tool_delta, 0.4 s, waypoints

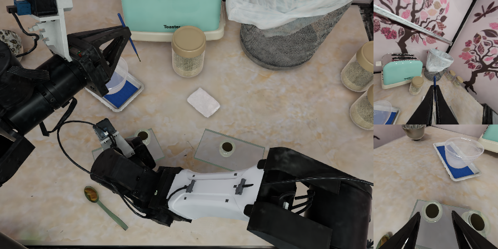R -139 658 248, -46 59 66, 81 -2 59, 61. L -89 365 322, 67 1 74, 69 -38 -62, 2. Camera 695, 2 90 43, 100 -3 0

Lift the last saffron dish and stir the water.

R501493515503501499499 L500500500500500500498
